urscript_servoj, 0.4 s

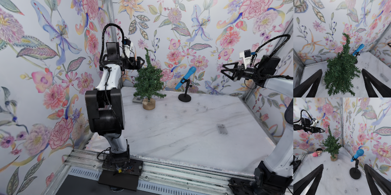R joints -5 105 90 10 -74 -3, 473 -189 371, 38 93 0, 92 -38 -3, 94. L joints 17 78 80 -16 42 0, 415 318 402, 89 -40 -19, -38 -91 15, 94. Camera -261 136 653, 79 14 -59, 18 -98 0
servoj([-0.0866, 1.8356, 1.5771, 0.1775, -1.2831, -0.0494]) # right
rq_move(0) # right
servoj([0.2946, 1.3562, 1.3879, -0.2838, 0.7341, -0.0065]) # left
rq_move(0) # left

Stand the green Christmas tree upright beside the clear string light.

servoj([-0.0919, 1.8521, 1.6346, 0.1194, -1.3344, -0.0652]) # right
servoj([0.2924, 1.3568, 1.3919, -0.2844, 0.7437, -0.0125]) # left
